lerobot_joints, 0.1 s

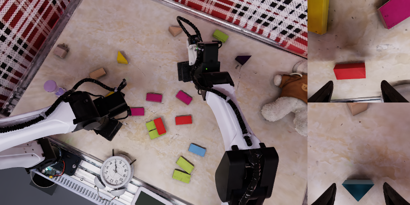R joints 29 134 105 -27 -4 -5, 502 -9 58, 45 33 -83, 58 -81 -1, 73. L joints -37 82 46 -54 -1 -29, 173 178 55, -2 2 -100, -14 -99 -1, 74. Camera 162 -9 766, 21 9 -97, 42 -91 1
{"right_j1.pos": 29.4, "right_j2.pos": 134.2, "right_j3.pos": 105.4, "right_j4.pos": -27.1, "right_j5.pos": -3.9, "right_j6.pos": -5.2, "right_grip.pos": 78, "left_j1.pos": -36.8, "left_j2.pos": 81.9, "left_j3.pos": 46.0, "left_j4.pos": -54.2, "left_j5.pos": -1.2, "left_j6.pos": -28.6, "left_grip.pos": 79}

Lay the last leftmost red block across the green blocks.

{"right_j1.pos": 29.4, "right_j2.pos": 134.1, "right_j3.pos": 105.0, "right_j4.pos": -27.0, "right_j5.pos": -4.1, "right_j6.pos": -5.3, "right_grip.pos": 78, "left_j1.pos": -35.2, "left_j2.pos": 78.0, "left_j3.pos": 43.0, "left_j4.pos": -53.8, "left_j5.pos": -0.9, "left_j6.pos": -30.5, "left_grip.pos": 78}
